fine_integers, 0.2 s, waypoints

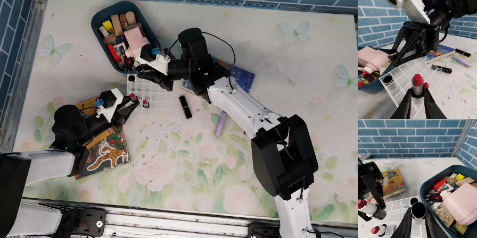R 433 135 105, 3 93 -37, 100 -3 1, 20. L 347 155 85, 67 -70 -25, -72 -69 2, 20. Camera 152 5 750, 23 2 -97, 9 -100 0
43286,13524,10528,-15049,-14637,-10321,1966,34738,15472,8515,19834,-8340,15336,1951

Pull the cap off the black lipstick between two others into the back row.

42734,14503,10569,-14697,-14698,-10385,1466,34949,15326,7879,19907,-8370,15347,1357
